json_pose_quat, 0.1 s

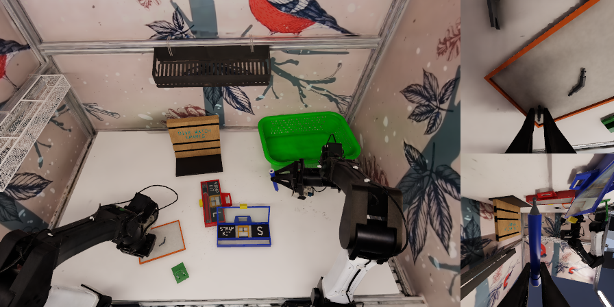R 364 -204 170, 23 93 -28, -97 23 -2, 13. L 186 225 17, 1 0 -100, -26 -97 0, 14. Camera -116 -58 876, 63 0 -77, -2 -100 -1
{"right": {"position": [0.364, -0.204, 0.170], "rotation": [0.477, -0.499, 0.624, 0.366], "gripper": 0.013}, "left": {"position": [0.186, 0.225, 0.017], "rotation": [0.001, -0.992, 0.129, -0.006], "gripper": 0.014}}

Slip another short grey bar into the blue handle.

{"right": {"position": [0.363, -0.204, 0.170], "gripper": 0.000}}
